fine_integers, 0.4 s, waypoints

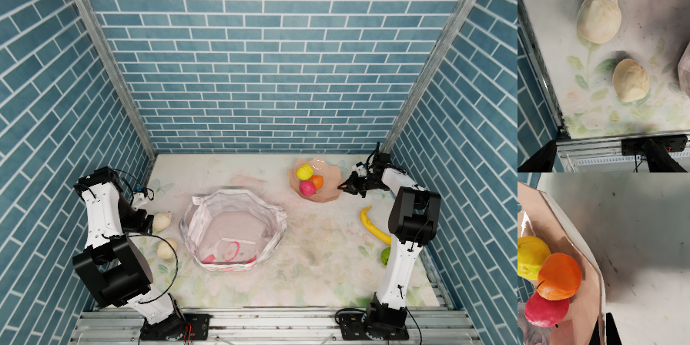R 495 -298 61, 34 62 -71, -21 -68 -70, 3. L 239 440 168, -2 -1 -100, -11 -99 1, 86. Camera -125 53 886, 65 0 -76, 0 -100 0
49468,-29801,6053,-23363,4258,-3070,288,23878,44027,16765,31259,-1778,-352,8596

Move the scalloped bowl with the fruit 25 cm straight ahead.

49667,-30201,5053,-23667,4219,-3150,3370,23879,44056,16765,31250,-1844,-389,8544
